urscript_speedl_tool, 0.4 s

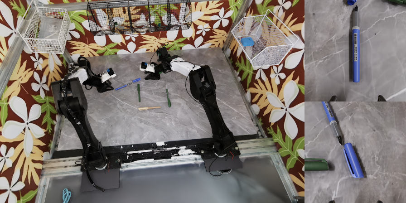R -56 805 670, -75 65 8, -7 -20 98, 40. L -277 799 585, 54 79 29, 46 1 -89, 37. Camera 857, -2 86 51, 100 2 0

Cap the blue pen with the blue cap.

speedl(in_tool([0.051, 0.004, 0.099, -0.01, 0.00, 0.00]), a=5) # right
rq_move(154) # right
speedl(in_tool([0.061, 0.002, 0.106, 0.00, 0.00, 0.00]), a=5) # left
rq_move(150) # left
